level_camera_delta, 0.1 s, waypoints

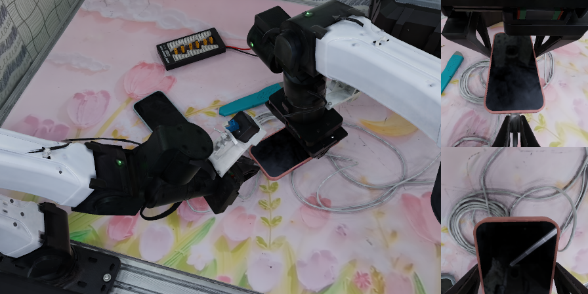R 134 603 391, 16 98 8, 54 -2 -84, 73. L 40 605 332, 75 51 42, 51 -4 -86, 9. Camera 720, -1 85 52, 100 1 0

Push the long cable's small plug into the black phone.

R508493501500500500458 L503493498501501498491
